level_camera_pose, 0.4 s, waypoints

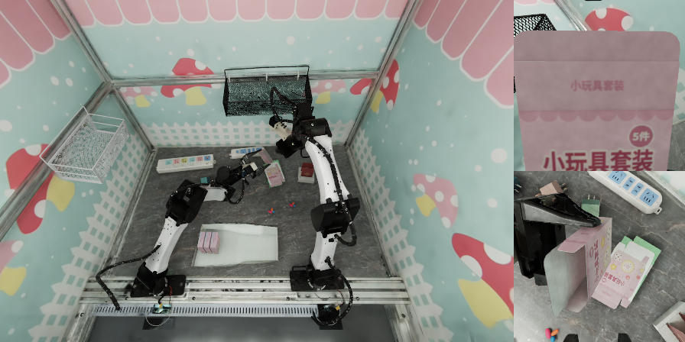R 76 619 570, -41 81 42, 72 0 69, 22. L 11 725 617, 85 -37 38, 52 62 -58, 65. Camera 922, -2 80 60, 100 2 0
R519655393459581542572500569022 L503681404585463538552562442065

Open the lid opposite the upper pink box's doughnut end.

R519655392459581541572501570021 L503682405585464538552561441061
